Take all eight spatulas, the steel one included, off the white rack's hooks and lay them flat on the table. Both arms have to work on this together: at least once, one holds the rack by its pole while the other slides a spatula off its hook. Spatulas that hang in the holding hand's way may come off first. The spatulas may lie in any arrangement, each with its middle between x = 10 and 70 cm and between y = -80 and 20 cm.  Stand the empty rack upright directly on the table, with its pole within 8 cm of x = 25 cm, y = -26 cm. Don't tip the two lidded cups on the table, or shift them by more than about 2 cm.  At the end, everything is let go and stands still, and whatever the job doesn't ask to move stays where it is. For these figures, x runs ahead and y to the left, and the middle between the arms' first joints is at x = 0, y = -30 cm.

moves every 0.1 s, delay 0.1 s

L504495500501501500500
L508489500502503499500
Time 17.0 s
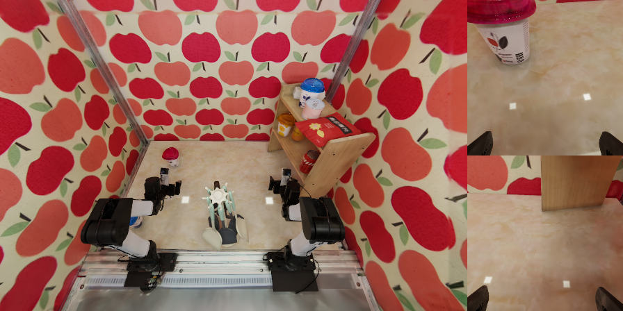C550 R562702381497529596600502502092 L414709380511551585599500487092

L520474500505507498493
L531458500509511497493
L544439498513515495489
L548429496515518494492
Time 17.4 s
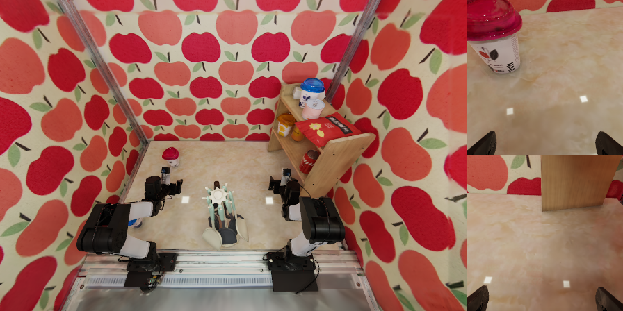C550 R562702381497529596600502502092 L420702379517547587598500480084

L548424490516518493489
L547423484515519492493
L545426475514519492489
L543427470513519492492
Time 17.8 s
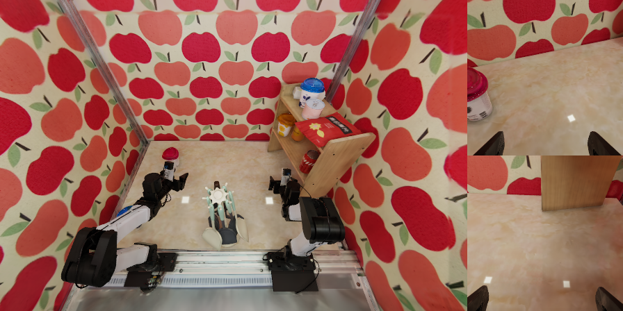C550 R562702381497529596600502502092 L432682376534531589594500465072

L541429462512519493489
L539431457512520493493
L535436449511521493489
L532440444510521493492
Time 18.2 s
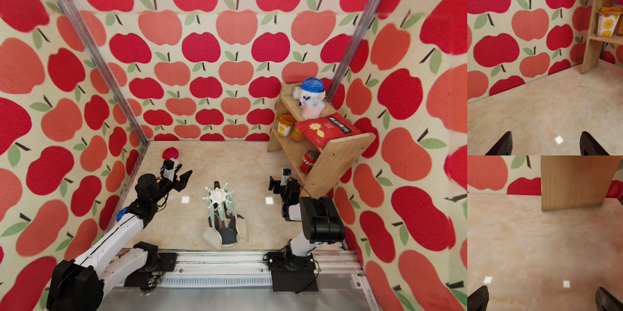C550 R562702381497529596600502502092 L447657364555512583583502445057

L530447436509523493489
L529451431508524494493
L526462425505527495489
L524472421502529496492
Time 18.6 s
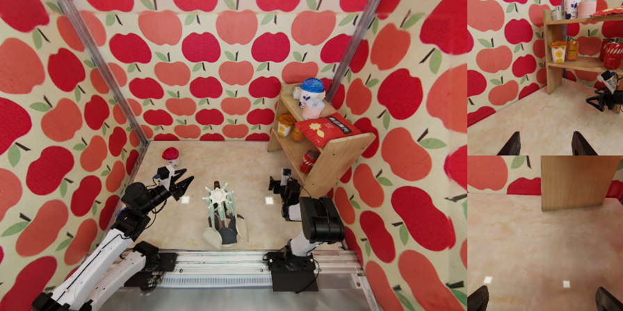C550 R562702381497529596600502502092 L456640344573497568568505427044

L521490424497530499491
L519502428493530501494
L516511442491526504493
L513511450491522504500
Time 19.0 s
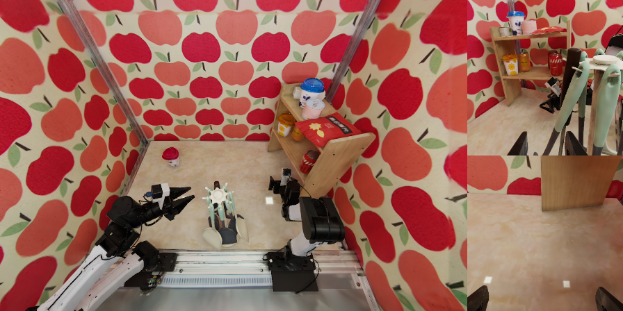C550 R562702381497529596600502502092 L463635321590494543543505410032

L508506463494516502500
L504501473496511501500
L500497485498506500500
L499495491498503499500
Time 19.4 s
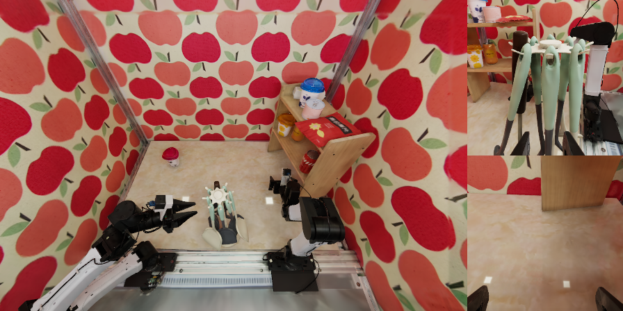C550 R562702381497529596600502502092 L466639310596500527527501404030

L498493493
L498492494
L498492494
L498492494
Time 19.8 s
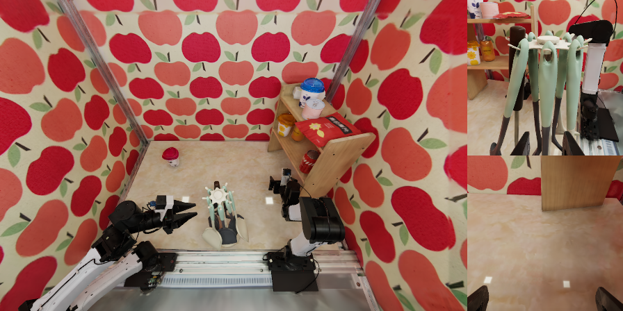C550 R562702381497529596600502502092 L466640310597501526526499403030

L498492495
L499493497
L499496498
hold
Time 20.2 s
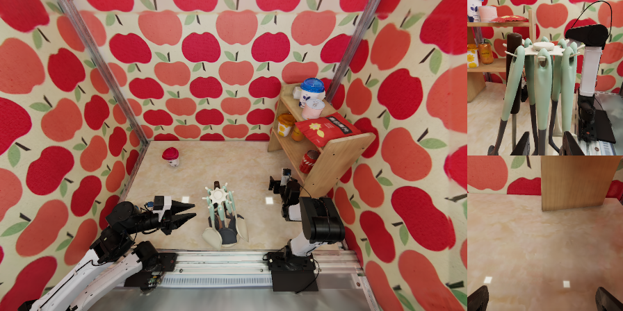C550 R562702381497529596600502502092 L466638309597499525525499403030

hold
hold
hold
L504501501
L507501502
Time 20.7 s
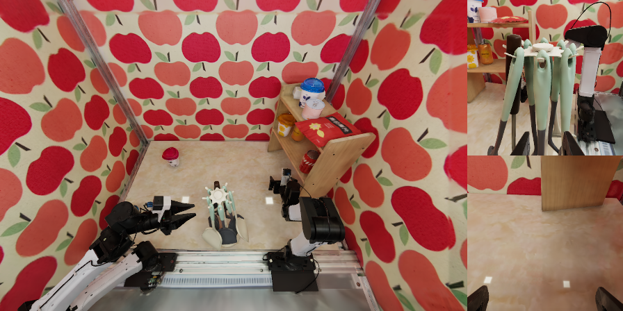C550 R562702381497529596600502502092 L466638308597499525525499403030

L515503506501499501500
L523505513501497501500
L529507518502496500500
L531507520503494499500
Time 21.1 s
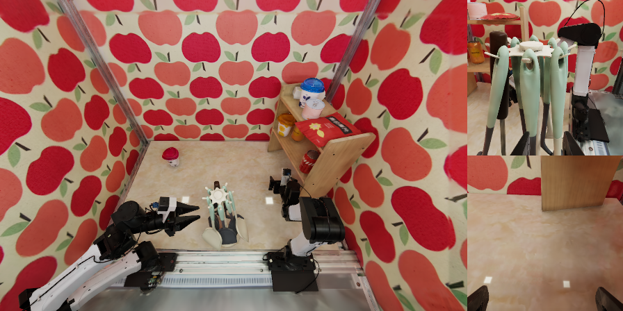C550 R562702381497529596600502502091 L471639307598501520520498402030

L526506520504493499500
L522505518504494498500
L513503515504494498500
L508503511504495498500
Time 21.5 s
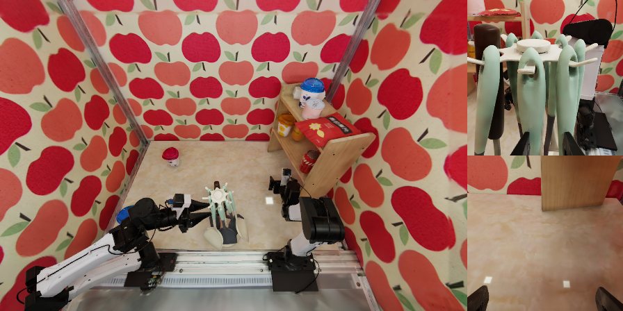C550 R562702381497529596600502502091 L479640310598501522522498402030

L505504508504496499489
L504504507503497500489
L503505506503503500494
L503505505503508500500
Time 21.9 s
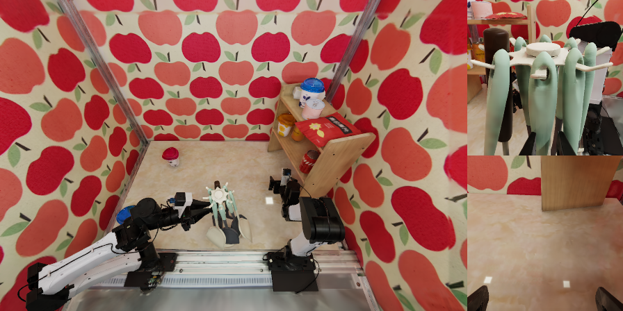C550 R562702381497529596600502502091 L480640312597500525525499403019

L504505504503516500500
L504505502503521500500
L503503498503525500500
L502500496503527499500
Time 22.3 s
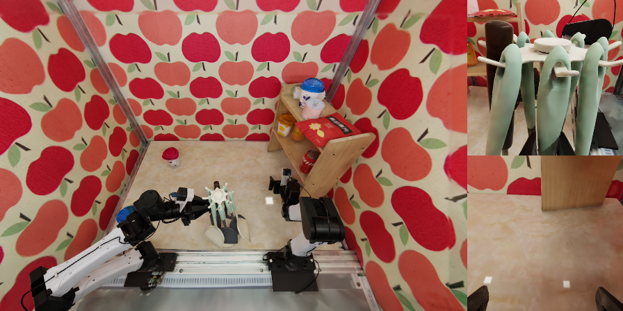C550 R562702381497529596600502502091 L480641315599501515515498401019

L502497495504526498500
L501496496504524498500
L499496496504516498500
L498496498504509498500
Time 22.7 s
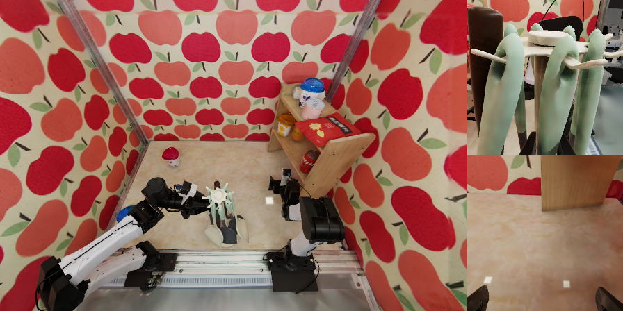C550 R562702381497529596600502502091 L482643315599501488488497401019

L498497499504503498500
L499497501503501498500
L499498503503500499500
L499499503
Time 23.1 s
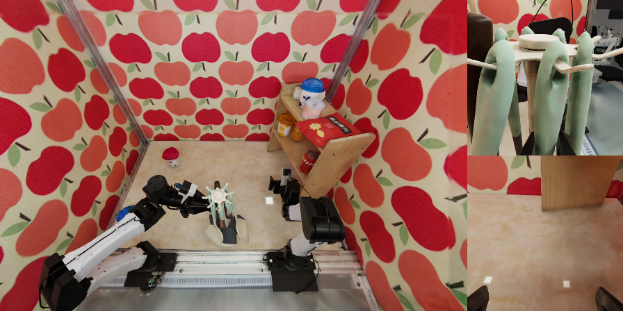C550 R562702381497529596600502502091 L482642314598500483483498402019

L500500504
L500501503
L500501502
hold
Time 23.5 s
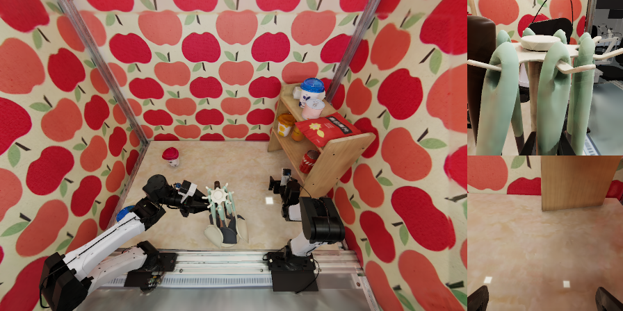C550 R562702381497529596600502502091 L482642314598500483483500402019

hold
hold
L500500501500498500500
L500500500499496500500
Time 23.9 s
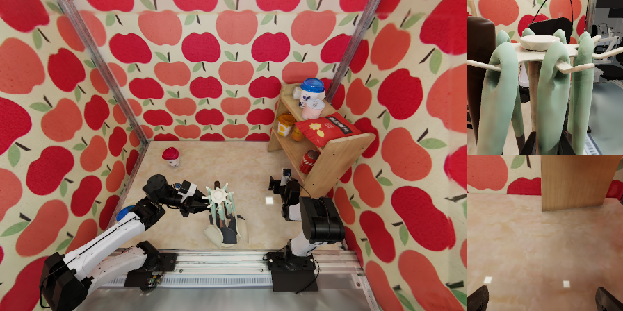C550 R562702381497529596600502502091 L482642315598500483483501402019

L500500499499491500500
L500501498499486500500
L500504498498480501500
L501511500496476502500
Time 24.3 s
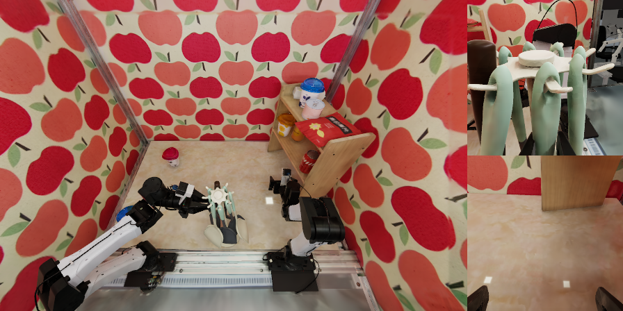C550 R562702381497529596600502502091 L481638314600498491491504401019

L501515503495475503500
L501515505495476503500
L500515507496480503500
L500515509496484503500
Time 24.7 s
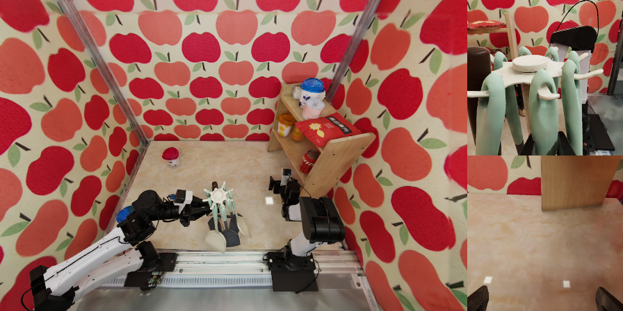C550 R562702381497529596600502502091 L481638311599497511511503401019

L499516510496488504500
L500516508497492504500
L500516505497495504500
L500514502497497503500
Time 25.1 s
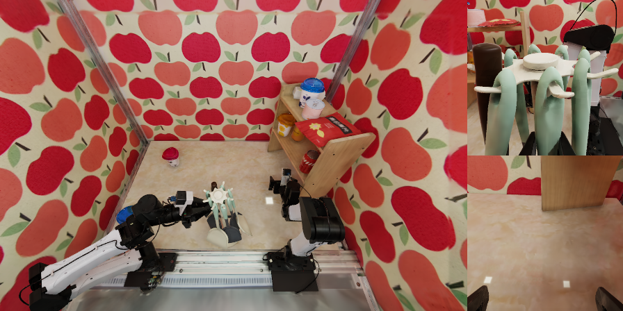C550 R562702381497529596600502502091 L481638313598497521521503402019

L500514502497498503500
L500512501498499503500
L500508500
L500504500
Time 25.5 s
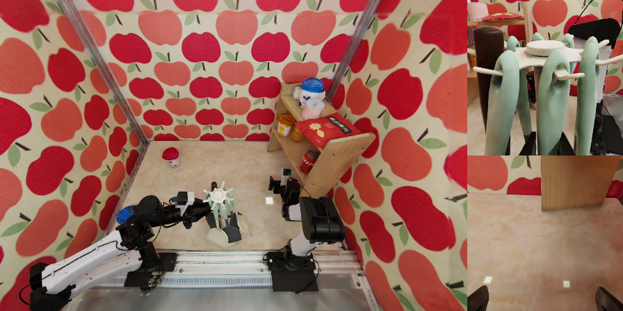C550 R562702381497529596600502502091 L481641313597500523523501403019

L501502499
hold
hold
hold
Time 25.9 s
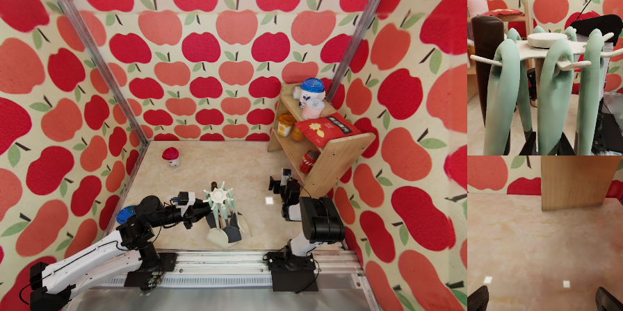C550 R562702381497529596600502502091 L481642314597501523523501403019

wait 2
L500499499500499499500
L500499499500497499500
L500499499500492499500
L499497500500486499500
L498498502500482499500
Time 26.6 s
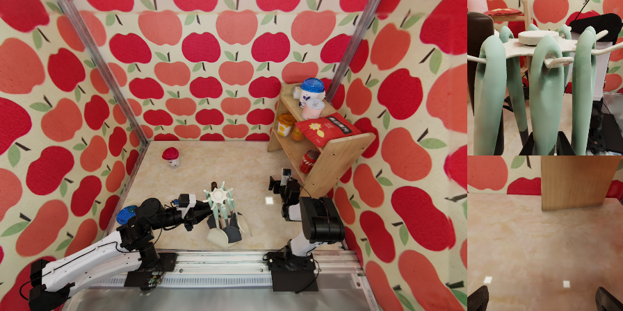C550 R562702381497529596600502502091 L482642312597501526526501403019

L497499505500479500500
L497499507500482500500
L495498510500484500500
L494497511500488499500
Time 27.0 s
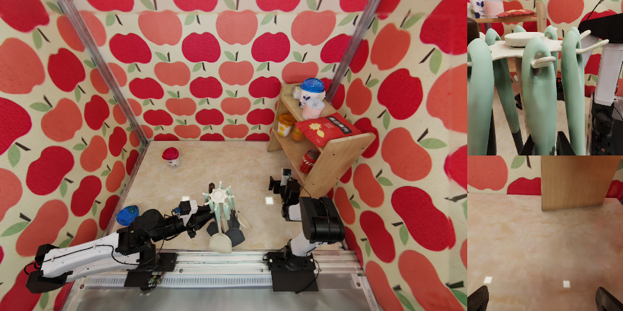C550 R562702381497529596600502502091 L483642310592501538538502408019

L495496509500492499500
L496497507500495499500
L497496504
L498496503
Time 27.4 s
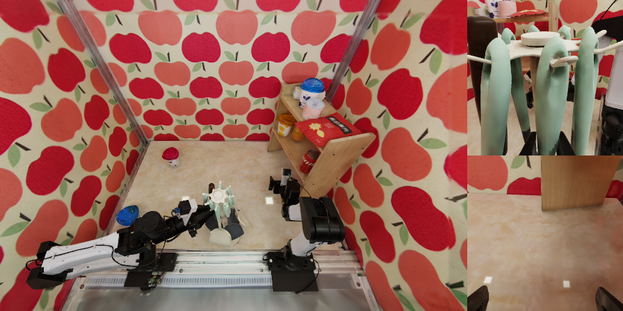C550 R562702381497529596600502502091 L482642311589501545545502411019

L499497502
L499497501
L499497500
L500497500
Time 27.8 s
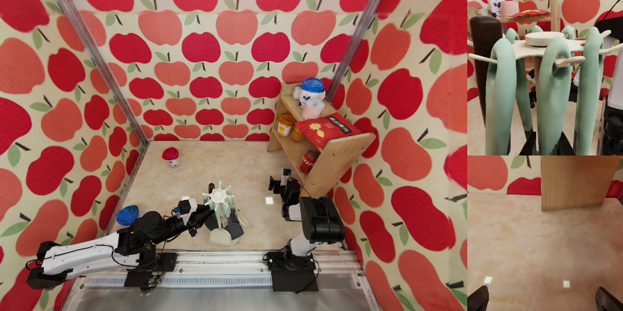C550 R562702381497529596600502502091 L481642312589501546546502411019

L500498501
L500497500
L499497500
L500497500
L500497500
L500498500
L500497499
L500497500
L500498500
L500497500
L500498500
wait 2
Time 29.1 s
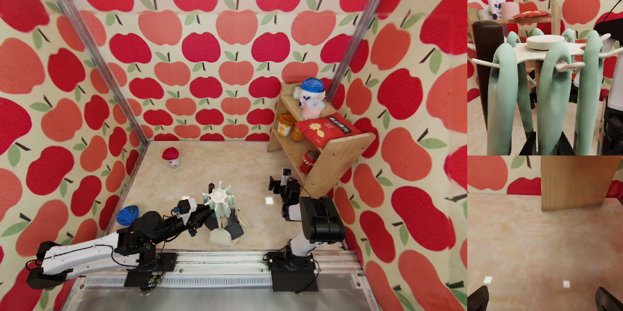C550 R562702381497529596600502502091 L481642312589500546546502411019

hold
L500499500501499500500
L500500500501497500500
L501500502502492501500
L501499503502488501500
L502500506503484502500
L501502510504481503500
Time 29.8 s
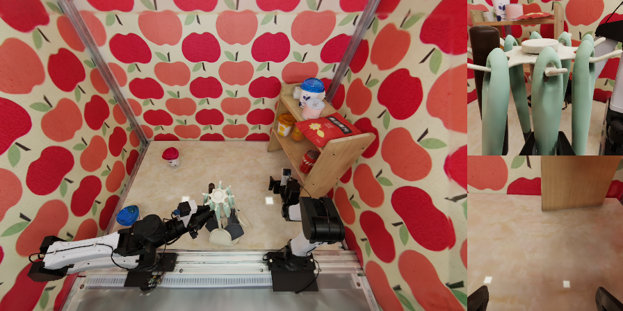C550 R562702381497529596600502502091 L482641311586500551550502414019

L499502511504483503500
L497502510503487502500
L496500508502492501500
L497499505502495500500
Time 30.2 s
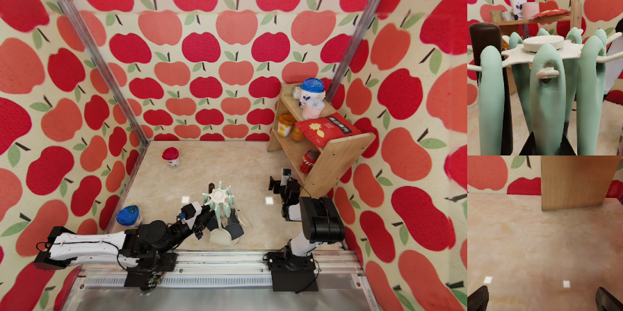C550 R562702381497529596600502502091 L482642312579500562561506421019

L498500503501497501481
L500501502501498501481
L499500502501498500485
L499500502501498500485
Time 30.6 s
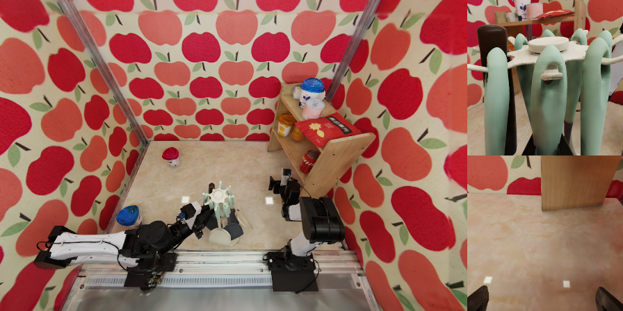C550 R562702381497529596600502502091 L482641313578500563563506423016

L499500501501499500485
hold
hold
L499500498498505502490
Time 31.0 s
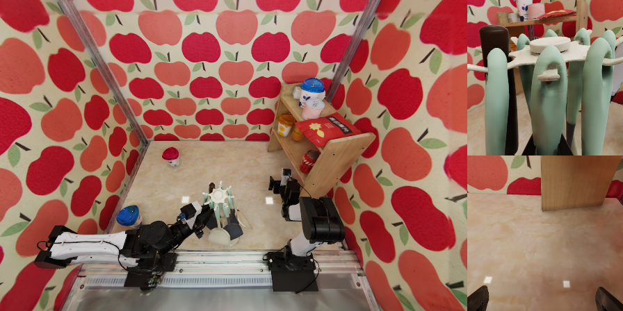C550 R562702381497529596600502502091 L482641313577500564564507424016

L498499496497510504490
L496498493495511506490
L493497489494511507490
L490496487492508508490
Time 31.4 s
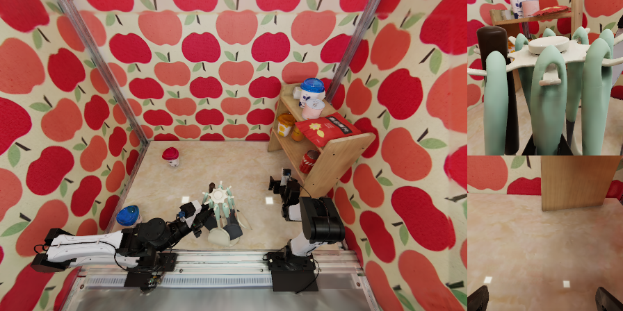C550 R562702381497529596600502502091 L481641313580503560560509420016

L488498486491505509490
L487499486490504510490
L484497486490502508490
L482495484491502507490
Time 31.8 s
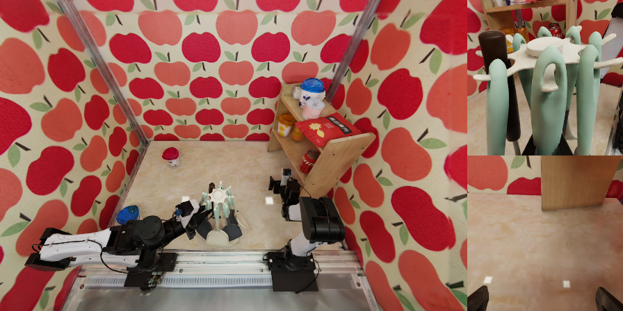C550 R562702381497529596600502502091 L478640310581515557556510418016

L480492483492502506490
L480493485493501505490
L480494489494500504490
L483499494495499503490
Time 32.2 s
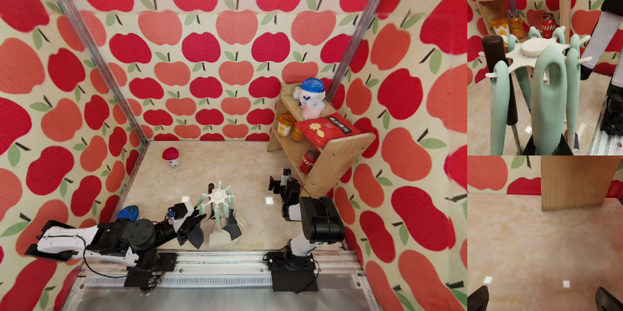C550 R562702381497529596600502502091 L474636305581523554554508416016

L486504497496499504490
L492508499497499504490
L495507498497500503490
L496505498497500502490
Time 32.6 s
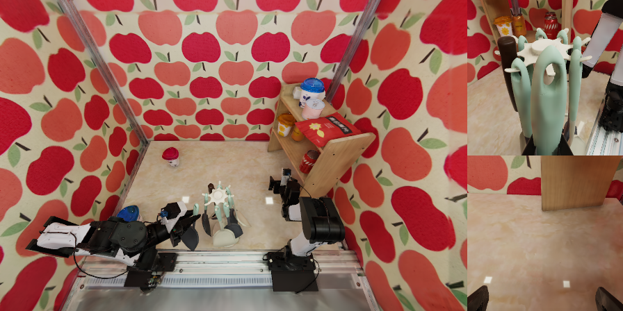C550 R562702381497529596600502502091 L470635304580525555555507417016

L497503498497501501490
L498502498
L498502498
L499501498
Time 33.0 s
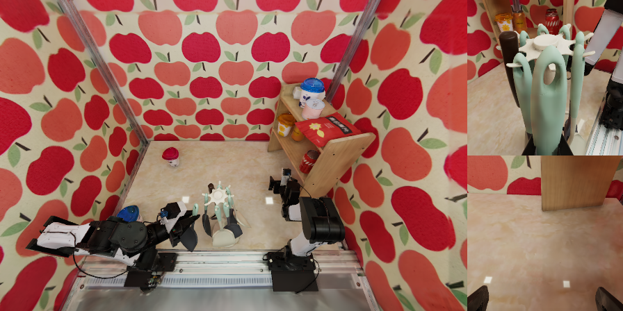C550 R562702381497529596600502502091 L470635304579526555555507417016

L500501498
hold
hold
hold
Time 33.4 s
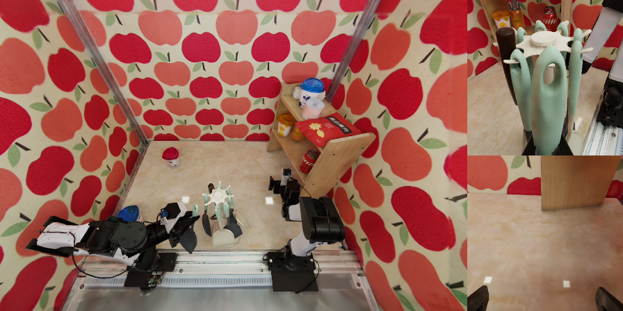C550 R562702381497529596600502502091 L469636304580527553554506416016

hold
hold
hold
L497495504501498502490
L494492508502497504490
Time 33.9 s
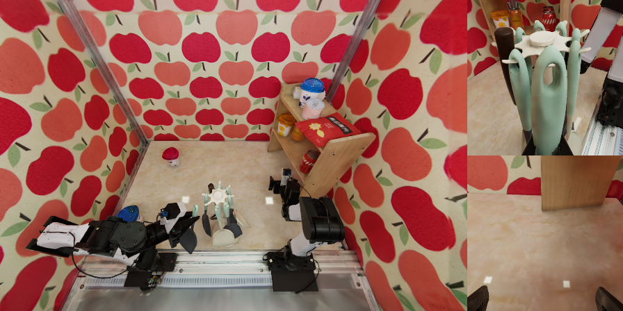C550 R562702381497529596600502502091 L469636303580527553554505416016

L485481520505494509490
L479477530508492515490
L479480541510491527490
L483487546510491536490
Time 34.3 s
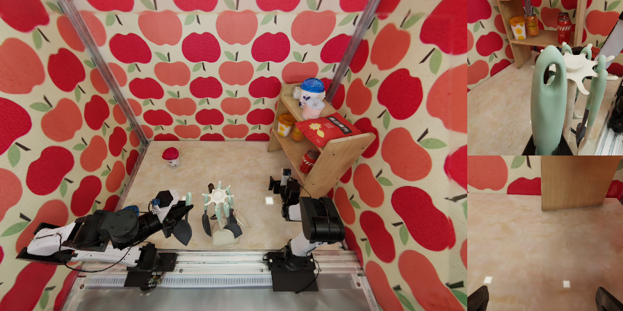C550 R562702381497529596600502502091 L464625311574528561561509422016

L495507553505493544490
L505524558499496549490
L508541564492499547490
L508547567487501544490
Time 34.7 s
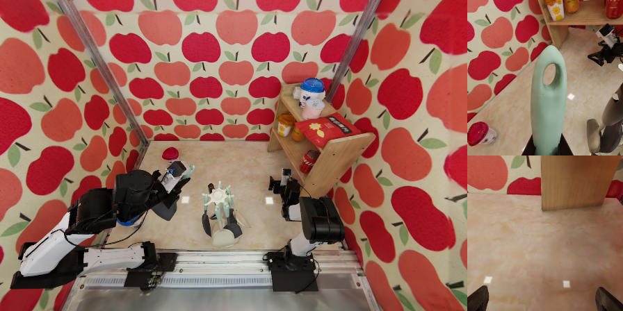C550 R562702381497529596600502502091 L462620331549547574566535434016

L502553566484503537490
L498551563483504531490
L491552560483504525490
L489555559482505522490
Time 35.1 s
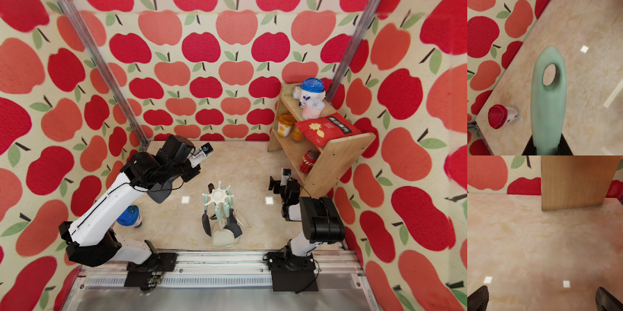C550 R562702381497529596600502502091 L464635357524571566555546430016

L484560557481505519490
L481563555480505517490
L476565551480505514490
L473566547479505512490
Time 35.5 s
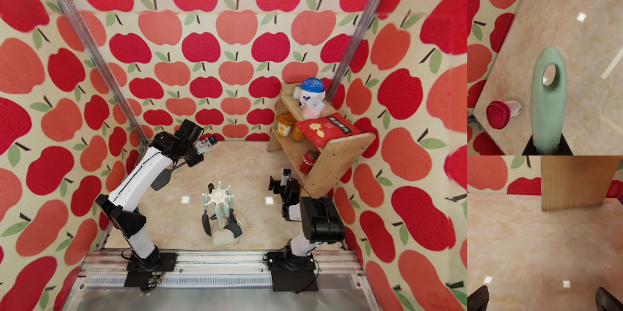C550 R562702381497529596600502502091 L459652379511584553549541423016

L468569542479506509490
L466571539479506507490
L463573531478507505490
L463573527479507503490
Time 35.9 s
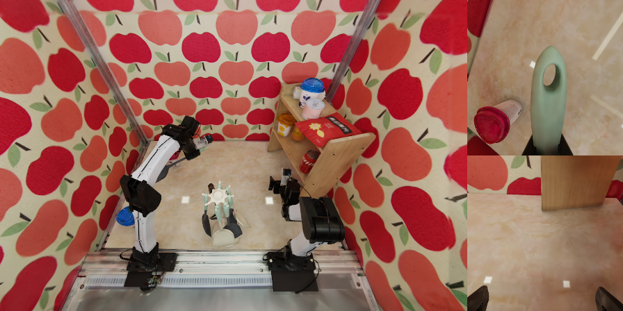C550 R562702381497529596600502502091 L449671397505593537547531417016

L467570517481507502490
L472566510482507501490
L482558503486507500490
L489552501489506499490
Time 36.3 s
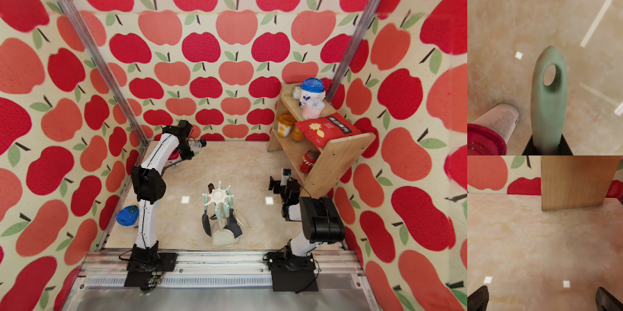C550 R562702381497529596600502502091 L438691406504597523545519413016

L494548496492505500490
L497549493493504500490
L497552491493503501490
L497547493495502501490
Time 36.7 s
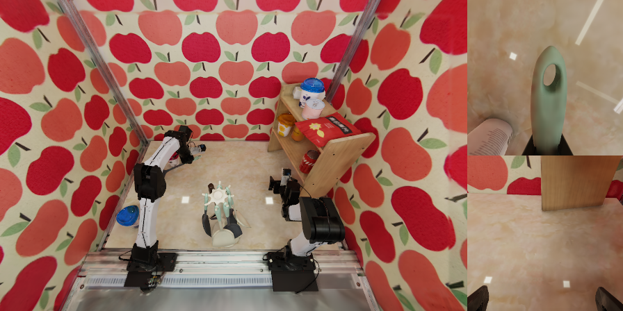C550 R562702381497529596600502502091 L436701407506598519542515411016

L497542495497502501490
L497541495497501501490
L497538494496501501490
L496534493496501501490
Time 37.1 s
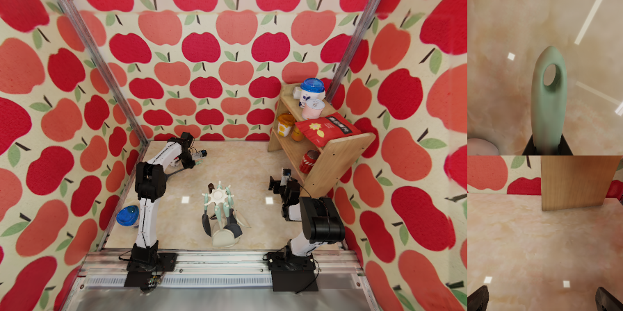C550 R562702381497529596600502502091 L437713407506598518542514410016

L496531492495501501490
L495530489493501501490
L496527487493501501490
L496527487492501501490
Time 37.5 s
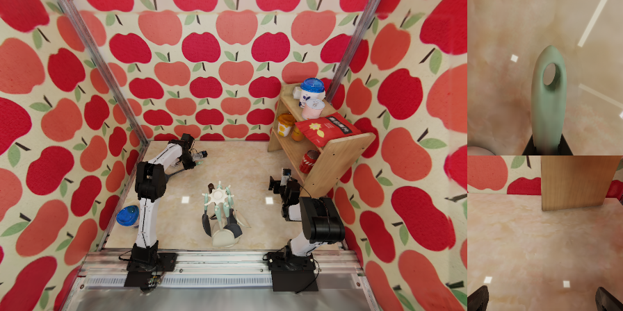C550 R562702381497529596600502502091 L437716408506597521542517411016

L496526487492501501490
L496525486492501501490
L495525486492501501490
L496525486492501501490
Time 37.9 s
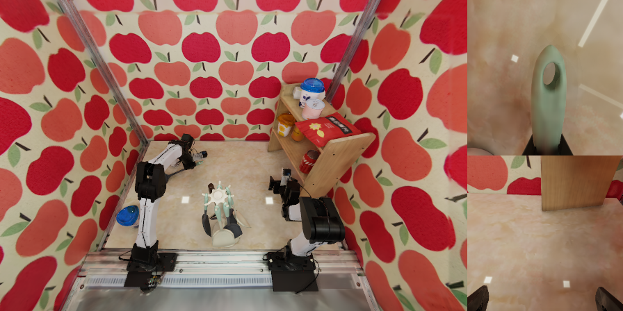C550 R562702381497529596600502502091 L437716408506597522542517411016

L496523487492501501490
L496519488493500501490
L496512490495500500490
L497505493496499500490
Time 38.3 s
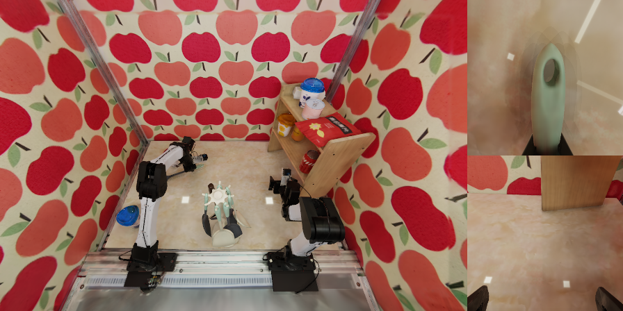C550 R562702381497529596600502502091 L436722406505598517540514409016

L499499497
L501496500
L502495501
L502494503
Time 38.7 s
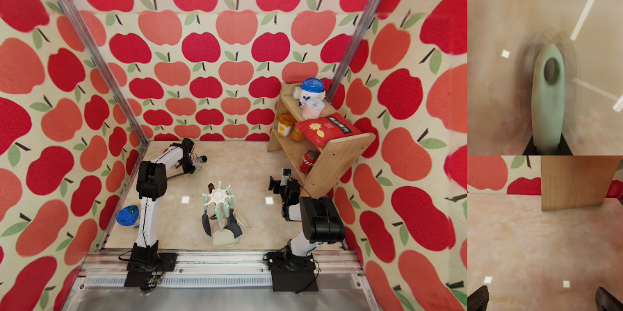C550 R562702381497529596600502502091 L435724405505599514540511409016

L502493504
L502494504
L501495504
L500497502
